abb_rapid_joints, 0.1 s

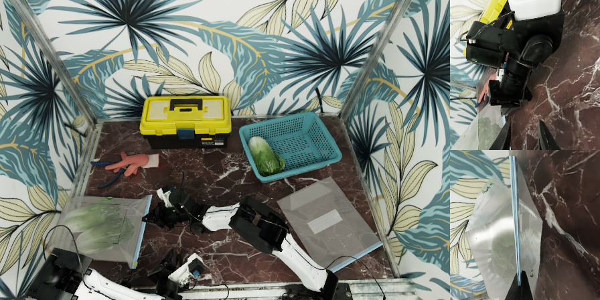R joints 58 140 85 32 -29 80, 254 265 52, 1 95 -32, -3 -32 -95, 1. L joints -109 78 38 -77 -64 -68, 106 137 146, 91 -10 -40, -38 -59 -71, 27. Camera -97 2 996, 56 -2 -83, -3 -100 1
T_ROB_R: MoveAbsJ [58.0,139.9,85.3,32.4,-28.9,79.8], vmax, fine, tool0;
T_ROB_R: g_MoveTo 1.3;
T_ROB_L: MoveAbsJ [-108.8,78.2,38.4,-77.3,-64.4,-68.3], vmax, fine, tool0;
T_ROB_L: g_MoveTo 26.7;

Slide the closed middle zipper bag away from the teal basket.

T_ROB_R: MoveAbsJ [59.4,142.8,89.8,29.8,-30.5,79.6], vmax, fine, tool0;
T_ROB_R: g_MoveTo 0.0;
T_ROB_L: MoveAbsJ [-108.8,77.5,38.4,-76.9,-64.2,-68.3], vmax, fine, tool0;
T_ROB_L: g_MoveTo 28.1;
